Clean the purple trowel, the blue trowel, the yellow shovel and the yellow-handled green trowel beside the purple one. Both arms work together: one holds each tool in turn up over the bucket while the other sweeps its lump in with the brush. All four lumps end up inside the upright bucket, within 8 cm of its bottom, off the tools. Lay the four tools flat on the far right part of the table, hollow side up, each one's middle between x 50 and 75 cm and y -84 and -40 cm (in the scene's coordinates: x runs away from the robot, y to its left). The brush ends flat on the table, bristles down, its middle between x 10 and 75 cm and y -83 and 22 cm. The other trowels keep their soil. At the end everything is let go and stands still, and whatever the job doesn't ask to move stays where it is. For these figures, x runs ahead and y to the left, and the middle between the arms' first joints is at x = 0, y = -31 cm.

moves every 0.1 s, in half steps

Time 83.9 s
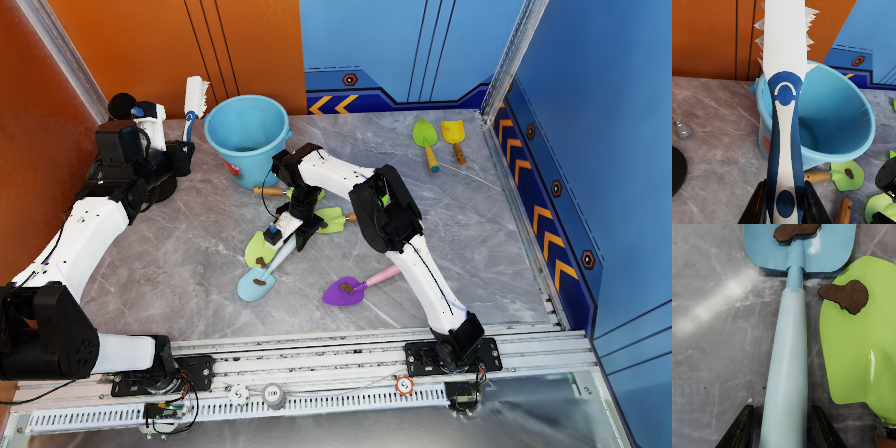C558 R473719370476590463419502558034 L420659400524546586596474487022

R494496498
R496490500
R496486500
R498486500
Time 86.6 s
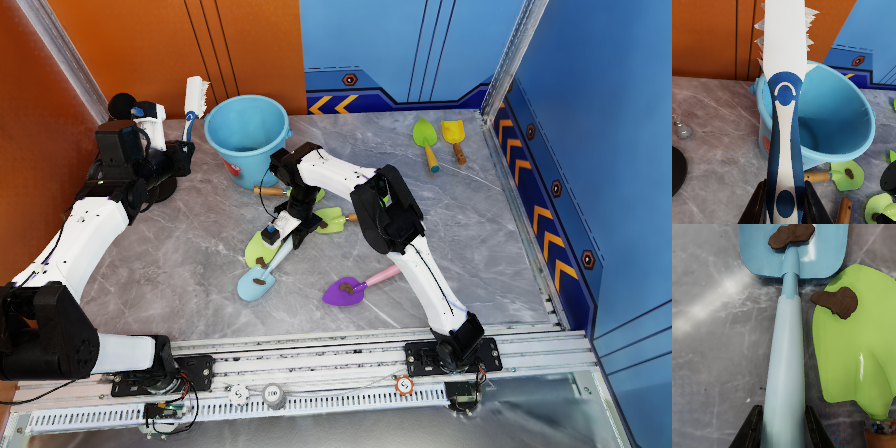C558 R472715370475590465419500559023 L420659400524546586596474487022

R503412512506504502490
R507398520510508503490
R516390533520514503490
R519372549530520506490
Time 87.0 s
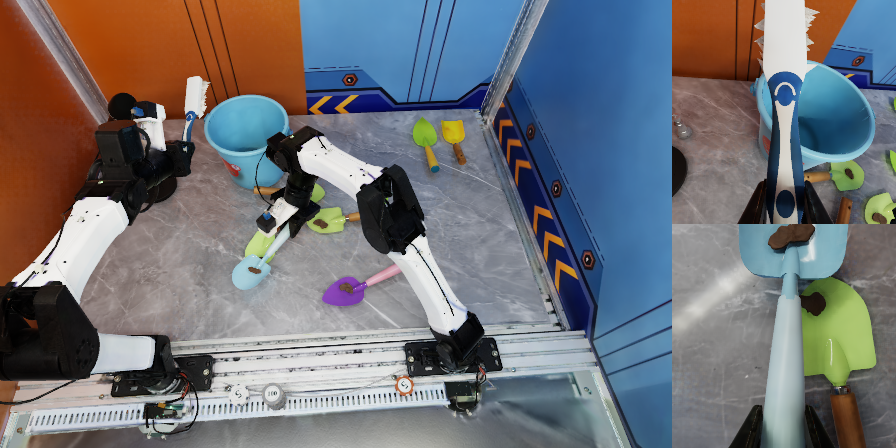C558 R471705374473592470421497561023 L420659400524546586596474487022

R522360563540528508490
R522354573545532513490
R524360574547534513490
R523368576549536515490
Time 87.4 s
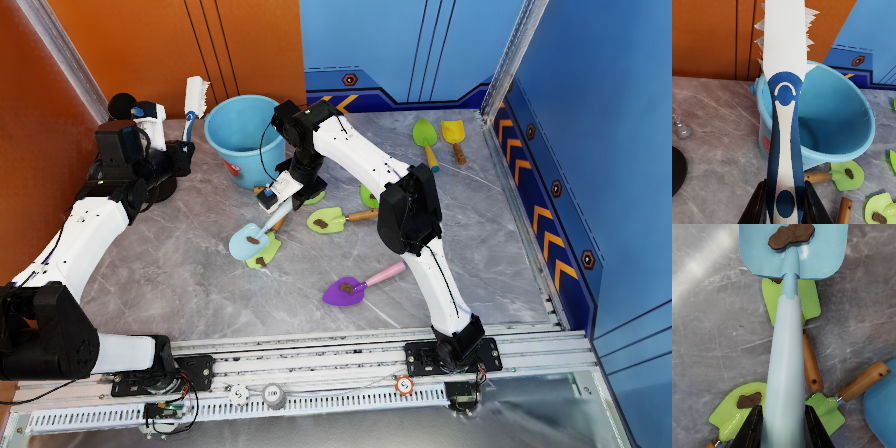C558 R474686382468594491429482569023 L420659400524546586596474487022

R523374578551536515490
R523376578553538517490
R525378580555540519490
R529384580555540521490
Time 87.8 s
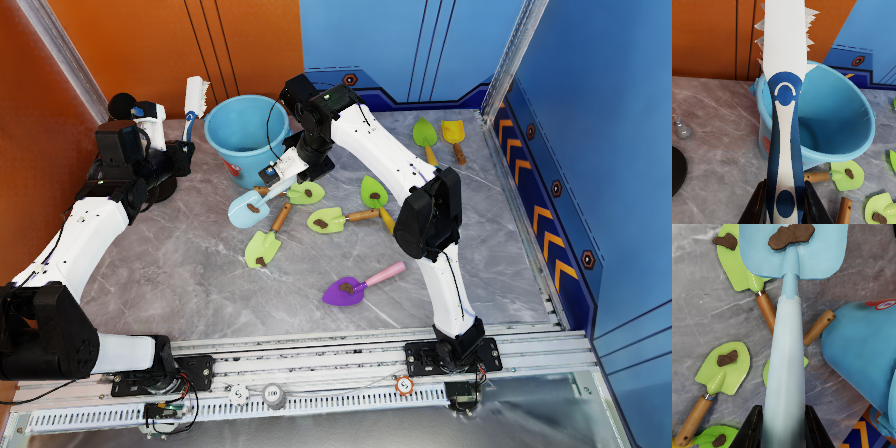C558 R478672391464592516442464573023 L420659400524546586596474487022

R529390580555540521490
R529392584555542523490
R529396588555542525490
R527396590556542527490
